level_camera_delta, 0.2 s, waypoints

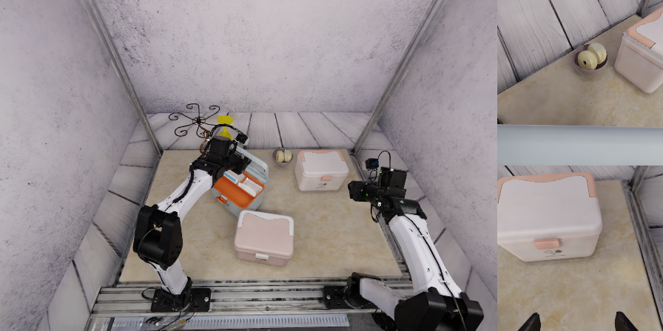R 421 655 457, 4 65 76, 100 0 -5, 58. L -14 643 586, 53 53 67, 78 0 -62, 46. Camera 900, 1 76 65, 100 -1 0

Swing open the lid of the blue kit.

R500500500500500500501 L519496526501500499499
